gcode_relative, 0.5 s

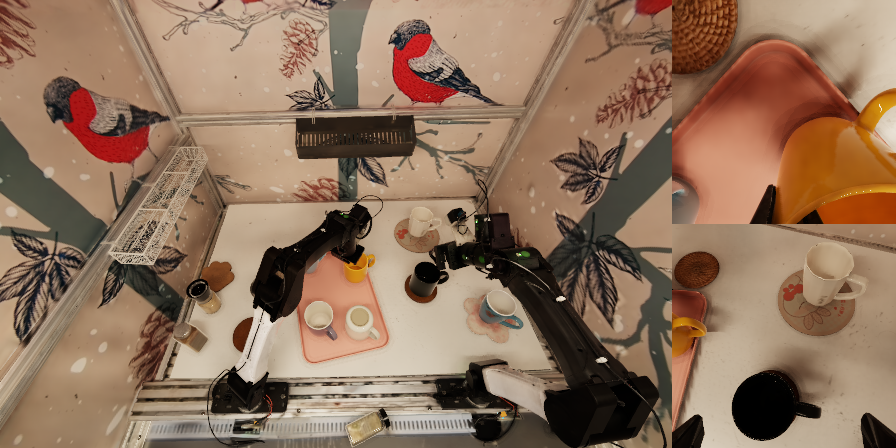R 317 -252 231, 64 19 -74, 28 -96 -1, 93. L 392 28 77, 17 -5 -98, -54 -84 -5, 12. Camera -124 59 873, 65 0 -76, -2 -100 -2

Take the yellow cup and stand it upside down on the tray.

T1 G91 G1 X-19.2 Y55.8 Z3.9 A26.1 B2.7 C6.4 S93.0
T2 G91 G1 X-2.2 Y0.6 Z18.2 A-0.9 B0.4 C0.2 S0.0
